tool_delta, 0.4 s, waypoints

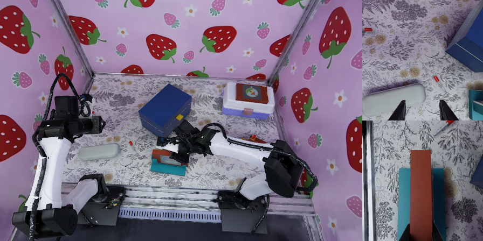R -29 791 350, -54 84 10, 15 -2 99, 20. L -329 679 435, 13 80 59, 99 -13 -5, 38. Camera 911, 1 83 56, 100 -1 0

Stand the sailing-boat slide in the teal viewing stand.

R499501507501499500480 L500500500500500500501
